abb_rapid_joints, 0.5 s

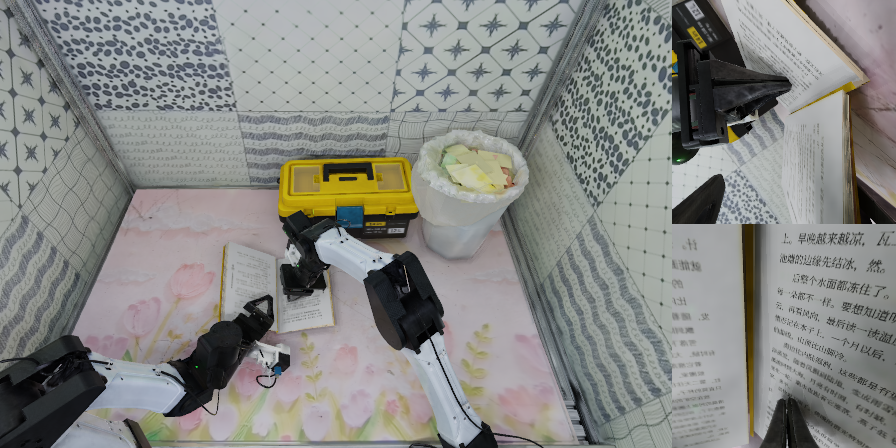R joints 36 135 110 -55 -22 24, 360 43 25, -10 40 -91, 22 -88 -42, 0. L joints -48 84 16 45 -29 109, 292 108 81, 88 -27 -38, -18 56 -81, 83. Camera -111 -64 884, 63 0 -78, 0 -100 0
T_ROB_R: MoveAbsJ [35.7,134.9,109.7,-54.9,-22.1,23.9], vmax, fine, tool0;
T_ROB_R: g_MoveTo 0.0;
T_ROB_L: MoveAbsJ [-47.6,83.7,15.8,44.7,-28.5,109.0], vmax, fine, tool0;
T_ROB_L: g_MoveTo 82.6;

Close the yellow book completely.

T_ROB_R: MoveAbsJ [34.8,132.7,109.9,-60.4,-20.9,22.7], vmax, fine, tool0;
T_ROB_L: MoveAbsJ [-41.1,70.4,17.4,29.8,-13.8,101.8], vmax, fine, tool0;
T_ROB_L: g_MoveTo 83.1;
